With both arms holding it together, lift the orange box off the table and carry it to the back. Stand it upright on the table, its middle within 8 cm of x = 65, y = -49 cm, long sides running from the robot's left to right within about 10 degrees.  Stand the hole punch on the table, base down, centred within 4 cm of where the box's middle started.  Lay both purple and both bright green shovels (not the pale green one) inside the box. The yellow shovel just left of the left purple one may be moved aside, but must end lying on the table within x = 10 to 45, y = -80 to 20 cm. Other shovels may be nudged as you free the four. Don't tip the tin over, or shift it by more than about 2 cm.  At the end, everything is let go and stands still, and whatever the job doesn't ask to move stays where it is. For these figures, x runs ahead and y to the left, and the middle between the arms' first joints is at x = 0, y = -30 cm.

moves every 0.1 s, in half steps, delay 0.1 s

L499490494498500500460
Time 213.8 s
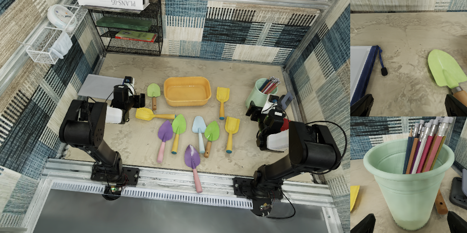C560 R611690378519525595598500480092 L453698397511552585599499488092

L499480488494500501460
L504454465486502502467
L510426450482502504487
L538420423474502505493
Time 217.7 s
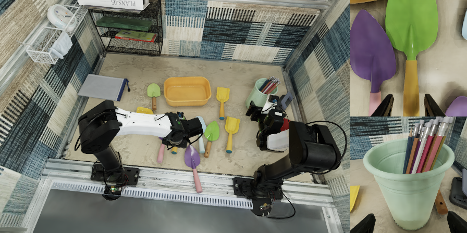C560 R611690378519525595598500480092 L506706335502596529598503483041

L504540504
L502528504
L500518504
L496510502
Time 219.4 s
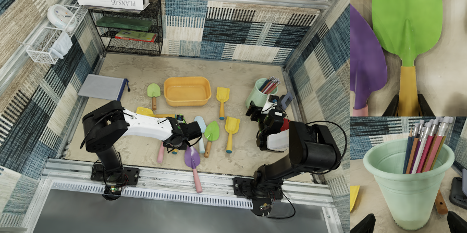C560 R611690378519525595598500480092 L507712335504595530599501483023

L496500500500500500478
L498498500500500500478
R499498488496500500500 L498486498
R496494478492500503500 L500474498
R486484447482502504500 L500436500
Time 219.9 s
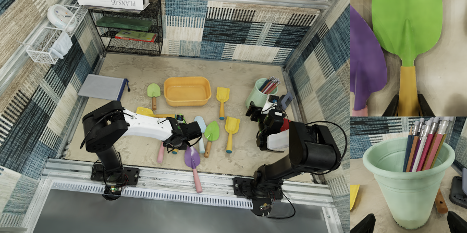C560 R611691377519526595598499480092 L507712335504595530599501483023

R479478424475502507500 L502400502
R454490395457504511500 L509360523502504496490
R435520375439508515500 L507342542502506496490
R409554375421510517500 L499376579502532502490
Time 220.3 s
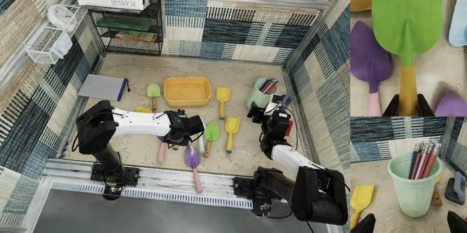C560 R605679368516528595598502483092 L509698337506595531599499483023

R402566378415516516500 L488418610503556508490
R402568380413522510500 L488462628503580510490
R418562383418530503500 L503480634503596508490
R427548388425534498500 L524490638504606504490
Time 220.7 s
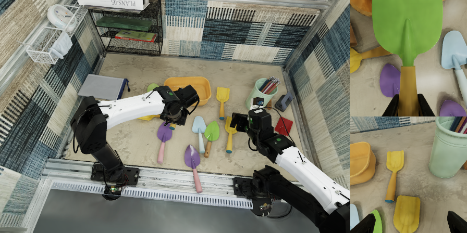C560 R579683353504560580599507490092 L505686355509595530594502466023

R428530396436536499500 L541490644508612497490
R422516402444536502500 L545486648511614493490
R417506409448534504500 L545484650513614488490
R424504418452530505500 L543486648513612488490
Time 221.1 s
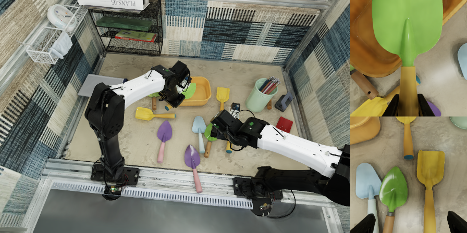C560 R559688338508584553598502482092 L505688379517596523570505429023

R433506423454524505500 L536490643511612491490
R461504438464520502500 L532494619509602491490
R476502452472514499500 L527498594505594491490
R498500468481510496500 L520498552501574494490
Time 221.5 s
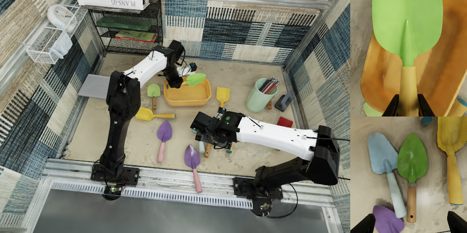C560 R546689330507593537597503474092 L509688403527595518536508407023

R508498479487508495500 L517494526497558492490
R513498486493504493500 L513494494493538493490
R511496491495502493500 L513492486493524493490
R511496493497502492500 L508494483493514493490
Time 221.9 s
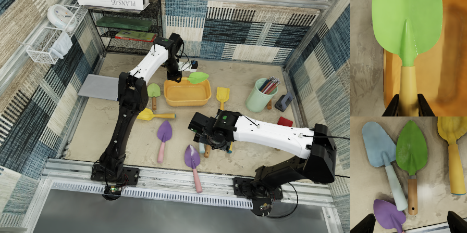C560 R544689327507595530595502470092 L510689412530595511508510401023

R511494493497502494500 L511490491497510490490
R509494495 L514490498499508488490
R508496497 L516490500499506488490
R504498498 L512490501499504490490
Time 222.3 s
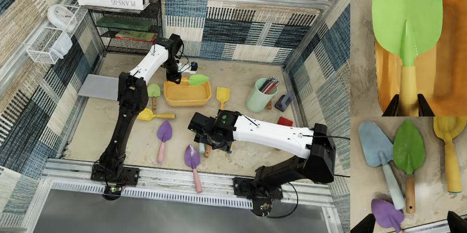C560 R545689326509595529595500469092 L510689410531595508504507400023

L508494503499502492490
L504500502
L502504500
hold
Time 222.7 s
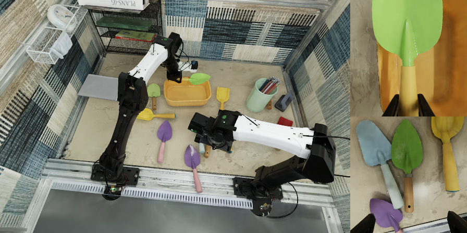C560 R546689326510595528595499469092 L511688411535593508503507400023

hold
hold
hold
R503510510500498500460 L498510500496500502490
R504518518500498500460 L496522498492500503490
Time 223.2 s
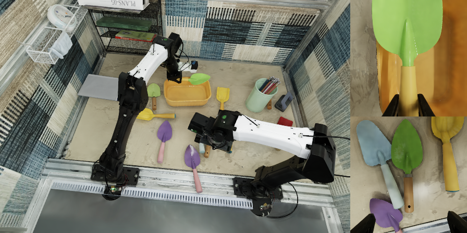C560 R546689326510595528595499469082 L511688410535593507503507400023

R507552527500498500463 L494552497486500504490
R512584531500498498483 L489578493481502506490
R510596521500498498491 L489586493484502504490
R498586514 L491588493490500503490
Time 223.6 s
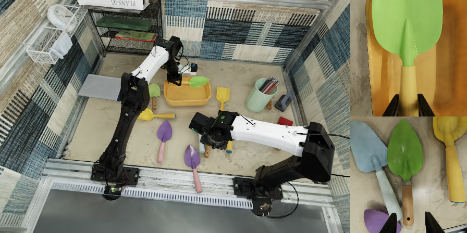C560 R548696329512595528595497468036 L511696411533594502503501400023

R487566512503496506500 L496570496
R487556512503496508500 L503544508506500497490
R491548511503498506500 L510516519513500494490
R495544507 L508508517513502494490
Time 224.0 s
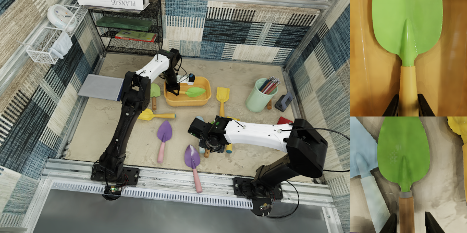C560 R547707329511595528595497470036 L509711408531595494503493400023

R497530506 L505500511510500497490
R500520504 L501496510508500499490
R500512504 L499496508506500501490
R504510502 L496496504
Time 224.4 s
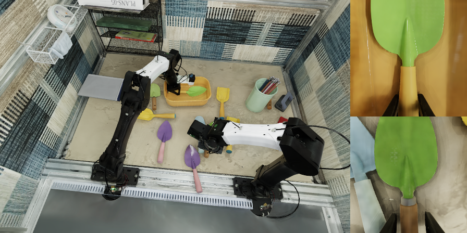C560 R547710330511595528595498470036 L510712409533594497502496400023

R508510499 L496496502
R508510497 L496496500
R508508497 L496496500
R504504500 L496496500
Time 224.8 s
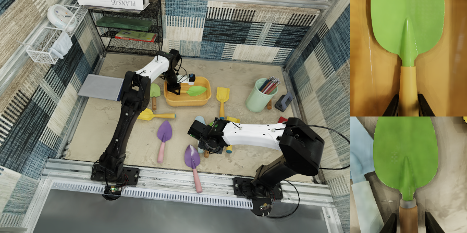C560 R547711330510595529595499470036 L510712410534594497502496400023

R502502500 L496496500
L496496500
L496496500
L496496500
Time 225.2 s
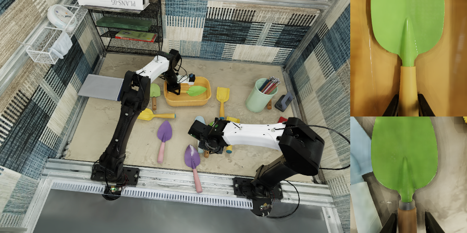C560 R547712330510595528595499470036 L510712410533594498503497400023

L498496500
L498496498
hold
hold
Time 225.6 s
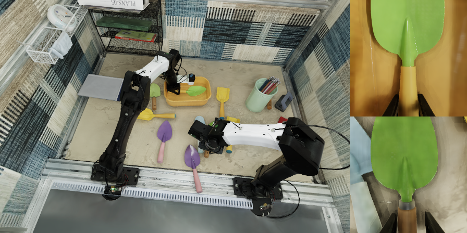C560 R547712330510595528595499470036 L510712410533595499503498400023

hold
hold
hold
R500500500500500500464 L502498500500500498514
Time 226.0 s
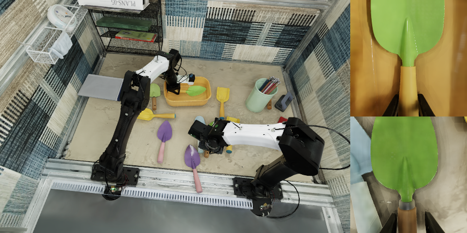C560 R547712330510595528595499470036 L510712410532595499503498400023

R500500500500500500464 L502498500500500498514
R500500500500500500480 L502498500500500498512
R498500500500500500480 L502496500
R498500500500500500480 L502496500
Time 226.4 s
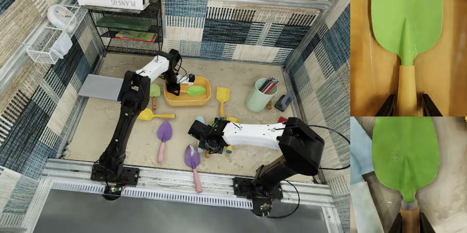C560 R547712330510595528595499470021 L510712410532595499503498400035

L504496500
R500488500 L504482502
R500474500 L504470500
R498436500 L504428502
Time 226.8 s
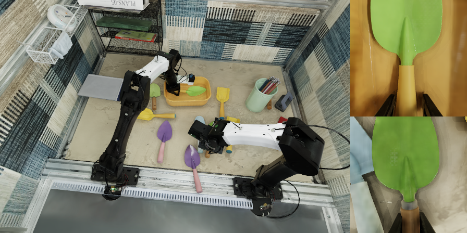C560 R547712330510595528595499470021 L509711410532595499503498400035

R498400502 L504392502
R489362525504496504490 L495372472500494498500
R491346541504490504490 L484386433494488501500
R493380561504464498490 L465450371483462506500
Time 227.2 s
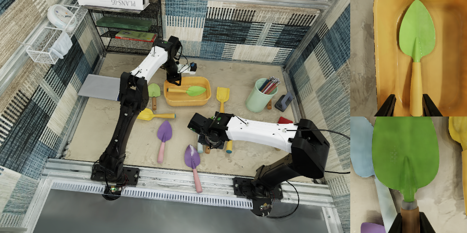C560 R545698333508595529596501471021 L510693411535594505504504400035

R498418573503440492490 L465480349486438504500
R497460577505420487490 L470498344496420502500
R481478585507408487490 L484498373510408499500
R465488597509402493490 L488500395516402496500
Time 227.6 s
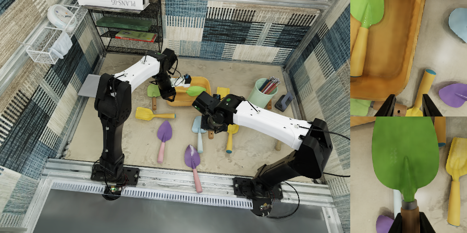C560 R545686344503595531600499494021 L501689380527596501528494404035

R452488606512398497490 L482504397514396496500
R446484611514396502490 L478506392510394497500
R442480613517394504490 L473506386508392497500
R442480611519394506490 L468508381506390497500
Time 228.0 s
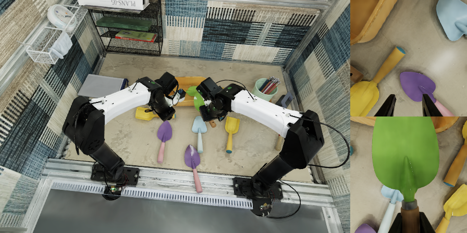C560 R543688359493595529593495537021 L497689356522596517564498424035

R442480611519394506490 L462510378504388500500
R442482609519396506490 L459512390502396502500
R442484607517396506490 L455514403501402506500
R445486603517396506490 L457514437503418508500
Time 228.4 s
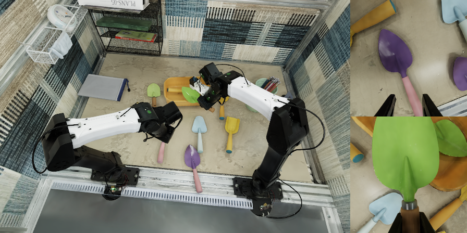C560 R538688376480594527566493575021 L494689333516596525589497455035

R451488596515394506490 L459512460503434508500
R455492584511398505490 L466510488505452507500
R458494573508402503490 L476506503507468507500
R467496544504420504490 L483504508507480507500
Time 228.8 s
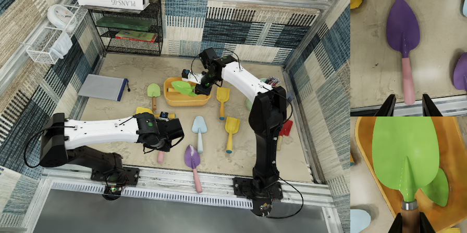C560 R531688395469593521526487596021 L491690325509596527598497480035

R476498519500438504490 L487506508507488509500
R485498492496460502490 L487506508505492509500
R488494485494476505490 L487506508505494509500
R490492485495486507490 L489506507503496508500
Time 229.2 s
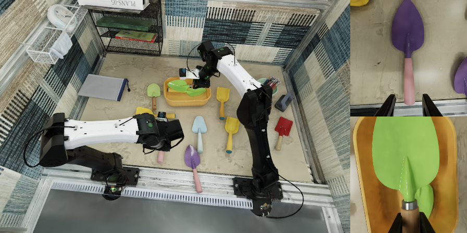C560 R529689402466593514499485599021 L490690325507596529599497486035

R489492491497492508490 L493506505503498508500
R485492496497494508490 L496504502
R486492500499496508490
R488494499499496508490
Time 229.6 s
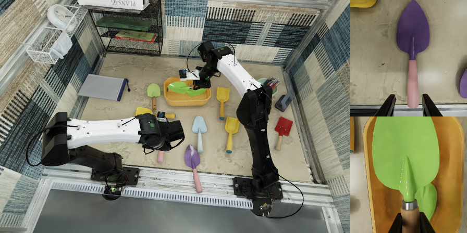C560 R528689400465593511495486599021 L489691326503595530599501488035

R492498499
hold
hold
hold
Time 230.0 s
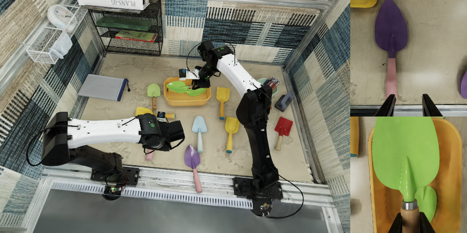C560 R527688400462592510494487599021 L488691326503595531599501488035

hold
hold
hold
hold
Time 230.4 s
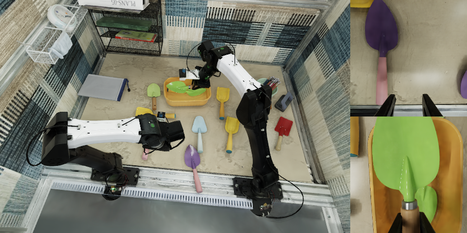C560 R527688400462592510494487599021 L489691326503595531599501487035

R502508504497502494490 L490500503500500498507
R502516504495502491490 L480504504500500498507
R506542503490504485490 L447510510
R514566496485506478490 L421516515
R517578492485506478490 L421542517
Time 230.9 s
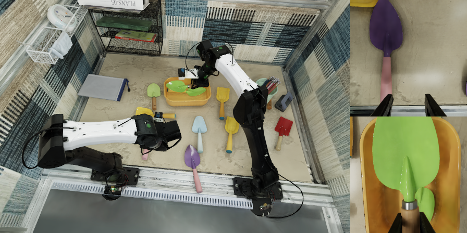C560 R526691402463592509494488599021 L484692326503595531599501488042

R517578490486504479490 L439566511
R513562488490504485490 L472578503496508500500
R509554491495502489490 L500572504498508496500
R507548491497502490490 L521556508501508490500
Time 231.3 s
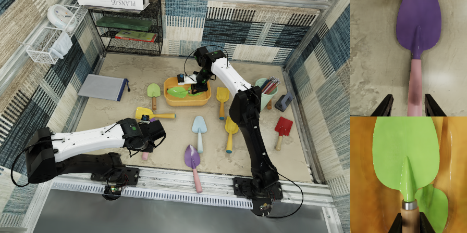C560 R528702402469595503495495600021 L471702327498595530599506490042

R504538496499502492490 L523550509501504488500
R502520500503502494490 L521542508501502488500
R500508502504502496490 L521536508501502488500
R502504498502502496490 L519522506501502490500
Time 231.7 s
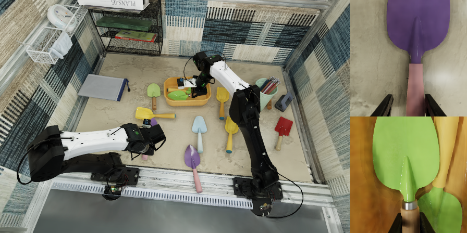C560 R529708401470596501495497600021 L471710328499595530599505487042

R502500496501502494490 L517512506501500490500
R504500496501502494490 L515504504499500492500
R504500496501502494490 L510504503499500494500
R501498494 L508506501
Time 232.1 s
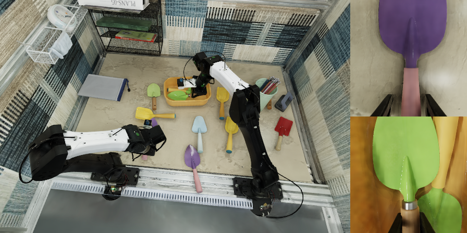C560 R529708401471596502495496600021 L473711328501595531599503487042

R502496496 L506504501
R500490498 L504504500
R502488500 L502504498
R502488502
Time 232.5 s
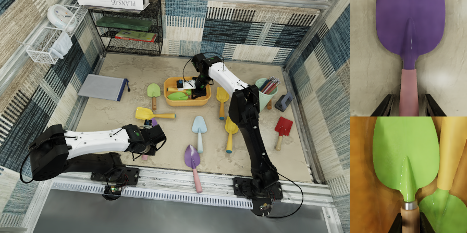C560 R529710400473596501495497600021 L473712328502595531599502487042

R500486502
R498484504
R498484504
R498484502
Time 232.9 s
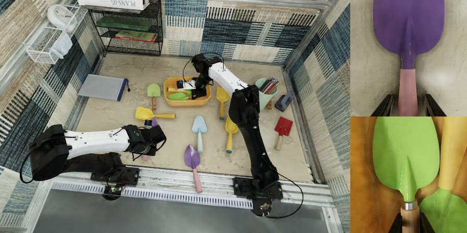C560 R529710400474596501495497600021 L474712328503595530599501487042

R500488502
R500494502
hold
hold
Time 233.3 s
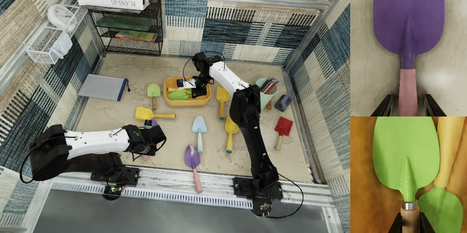C560 R529708401473596503495496600021 L474712328503595530599501487042

R500504500
R500504500
R500504500
R500504500
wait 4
R500504500498500500516 L500500500500500500460
R500504500498500500516 L500500500500500500460
R500504498498500500514 L500500500500500500479
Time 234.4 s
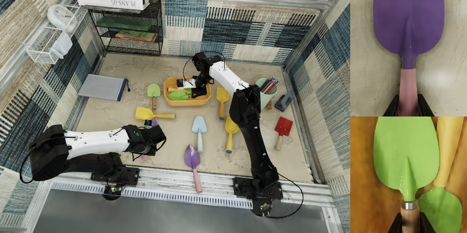C560 R529707401473596504495495600029 L474712328503595530599501487022

R499510494 L500500500500500500479
R501512492 L500500500500500500479
R501512494
R501500494 L500486500
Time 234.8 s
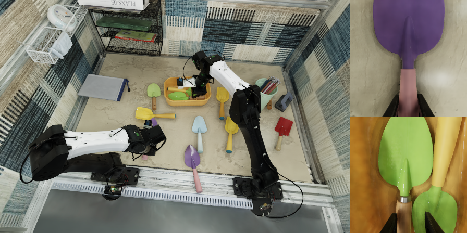C560 R528706401472596504495494600035 L474712328503595530599501487022

R502486496 L500474500
R500450498502500502500 L502438502
R500424498504500504500 L506404503
R508410465498508500500 L514368521
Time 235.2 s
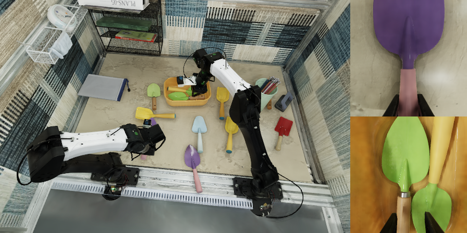C560 R528701402472596505495493600035 L473708328503595530599501487022

R516398432494514499500 L511356529500502500490
R529426384490534499500 L520386566501524506490
R532438357496550500500 L527424596501546510490
R530452356506562503500 L542468620503570512490
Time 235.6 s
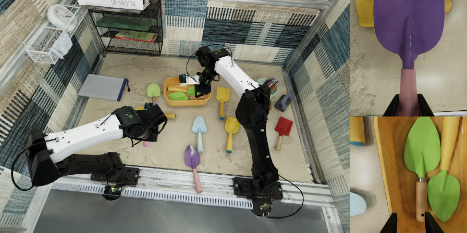C560 R533693388475597499504502600035 L477686336507594533599498485022

R519460381519568506500 L564484634507586507490
R512474396521574508500 L583484648512598499490
R512484396519578506500 L595478660517600492490
R504486391517580506500 L600476668521602490490
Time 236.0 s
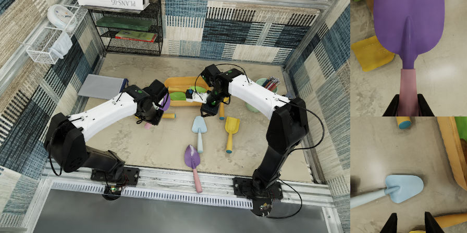C560 R538689359477597505532503595035 L482687356509596526589504454022

R499486387517580506500 L597480666521600490490
R493490384515582506500 L595482664521600490490
R491494382513586507500 L593486661521598490490
R485498383511588505500 L588490657519598490490
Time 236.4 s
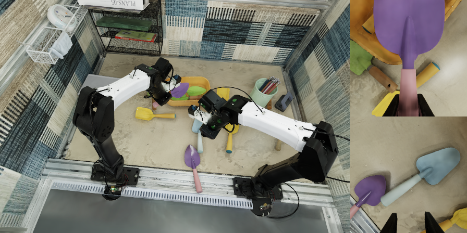C560 R538688334480597514559500581035 L494687381521595523560506421022

R483502383511592505500 L583494648517596490490
R485504383511594505500 L572498623513586492490
R489506383510596503500 L559500596507578493490
R495506402510592503500 L543500556502560496490
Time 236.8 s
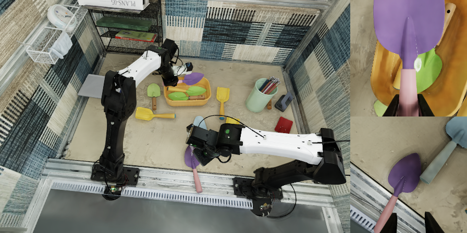C560 R532689309485597520581500559035 L506687407531593521523513404022

R493506420512586503500 L532502531499546494490
R493498455515570506500 L516504500493528495490
R493492477515554508500 L511504491493518495490
R500490502515536506500 L509502493493510493490
